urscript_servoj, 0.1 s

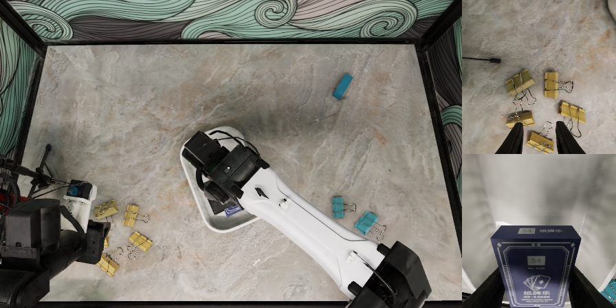R joints 47 120 101 -67 1 24, 286 0 81, 6 3 -100, 40 -92 -1, 58. L joints -4 53 40 -53 3 4, 211 281 113, 41 -8 -91, -16 -99 2, 36. Camera 166 -4 753, 30 1 -95, 0 -100 -1
servoj([0.8220, 2.0939, 1.7671, -1.1746, 0.0149, 0.4141]) # right
rq_move(98) # right
servoj([-0.0709, 0.9191, 0.7046, -0.9292, 0.0513, 0.0660]) # left
rq_move(157) # left

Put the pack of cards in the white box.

servoj([0.8232, 2.1098, 1.6786, -1.0654, 0.0337, 0.4314]) # right
rq_move(211) # right
servoj([-0.1039, 0.9519, 0.7548, -0.9282, 0.0382, 0.0630]) # left
rq_move(156) # left
